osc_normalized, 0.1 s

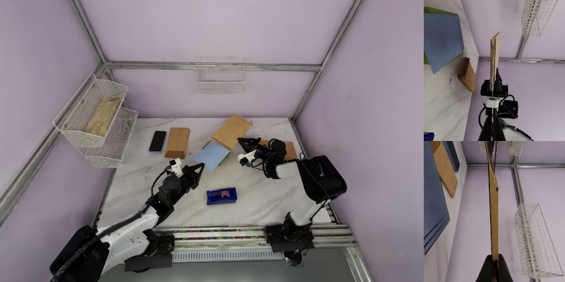R 400 -129 199, 64 77 2, -2 -1 100, 5. L 260 69 215, 74 -67 -10, 7 -6 100, 1. Camera -115 77 875, 61 -8 -79, -9 -100 3

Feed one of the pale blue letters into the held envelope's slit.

[0.000, 0.000, 0.000, 0.000, 0.000, 0.000, 1.00, 0.000, 0.000, 0.000, 0.000, 0.000, 0.000, 1.00]
